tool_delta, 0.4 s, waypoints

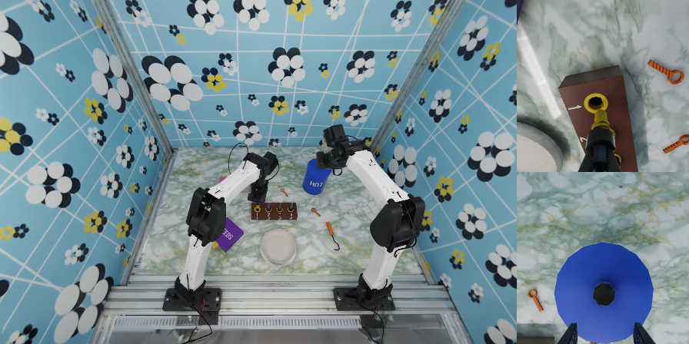R 272 675 587, 0 85 53, 100 -1 1, 41. L -4 775 466, 1 100 2, 22 -2 98, 11. Camera 884, 0 78 62, 100 1 0

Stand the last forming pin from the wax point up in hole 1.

R500500500500500500501 L502495500499500500489
